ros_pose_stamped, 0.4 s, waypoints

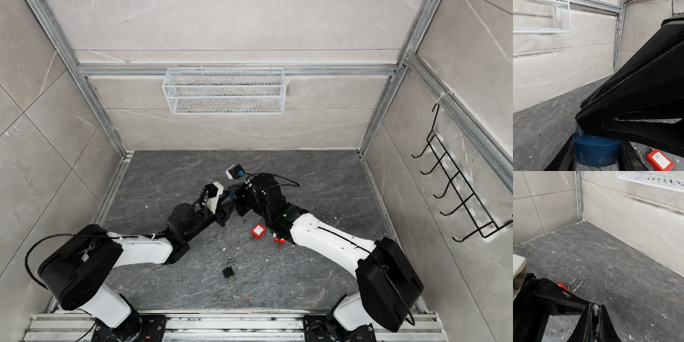R 345 11 247, 66 67 -35, 72 -69 4, 5. L 344 15 205, 71 -70 -4, -70 -71 1, 38. Camera -120 -65 880, 65 0 -76, 0 -100 0
right_pose: {position: {x: 0.3454, y: 0.0110, z: 0.2466}, orientation: {x: -0.750, y: -0.333, z: -0.533, w: 0.208}}
right_gripper: {position: 0.0053}
left_pose: {position: {x: 0.3444, y: 0.0154, z: 0.2054}, orientation: {x: 0.668, y: -0.267, z: 0.641, w: 0.267}}
left_gripper: {position: 0.0378}

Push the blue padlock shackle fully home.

right_pose: {position: {x: 0.3382, y: 0.0040, z: 0.2130}, orientation: {x: -0.773, y: -0.346, z: -0.495, w: 0.194}}
right_gripper: {position: 0.0000}
left_pose: {position: {x: 0.3441, y: 0.0155, z: 0.2134}, orientation: {x: 0.658, y: -0.265, z: 0.652, w: 0.269}}
left_gripper: {position: 0.0000}
